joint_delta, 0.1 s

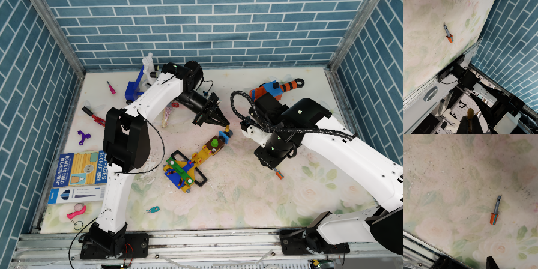R joints 37 81 76 -79 3 -5, 204 -158 176, 11 3 -99, 66 -75 5, 32. L joints -28 133 122 -78 67 -32, 327 -44 181, -43 -81 -40, 31 -54 78, 5. Camera -100 31 833, 51 0 -86, -2 -100 -1

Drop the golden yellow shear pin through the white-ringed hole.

R566533534532644653501 L500500500500500500495
